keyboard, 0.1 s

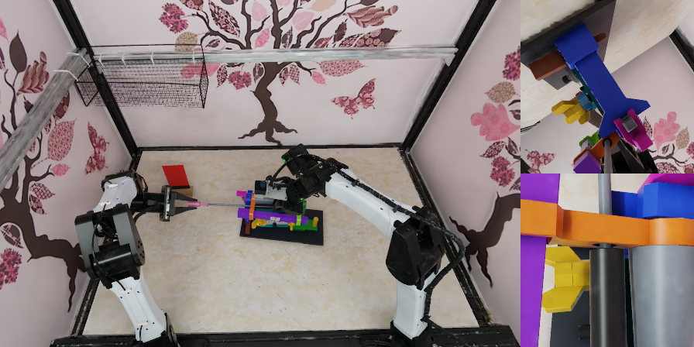R 47 739 486, -49 86 15, 4 -15 99, 15. L -211 741 494, 88 42 23, 4 -55 84, 16. Camera 894, 0 77 64, 100 0 0

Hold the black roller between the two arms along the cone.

R> x15 L> d3 w3 k1 q1 x15
